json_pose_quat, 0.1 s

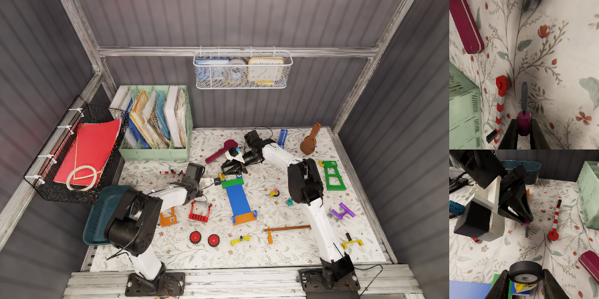R 429 52 79, -28 90 -34, 96 29 0, 33. L 389 187 39, 63 -1 -78, -77 -14 -62, 11. Camera -107 67 894, 63 -1 -78, -2 -100 0
{"right": {"position": [0.429, 0.052, 0.079], "rotation": [0.463, -0.486, -0.658, -0.342], "gripper": 0.033}, "left": {"position": [0.389, 0.187, 0.039], "rotation": [0.217, -0.711, 0.619, -0.254], "gripper": 0.011}}

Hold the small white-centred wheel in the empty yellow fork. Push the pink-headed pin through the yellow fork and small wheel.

{"right": {"position": [0.431, 0.054, 0.078], "rotation": [0.482, -0.471, -0.647, -0.357], "gripper": 0.000}, "left": {"position": [0.398, 0.176, 0.056], "rotation": [0.238, -0.720, 0.572, -0.313], "gripper": 0.000}}
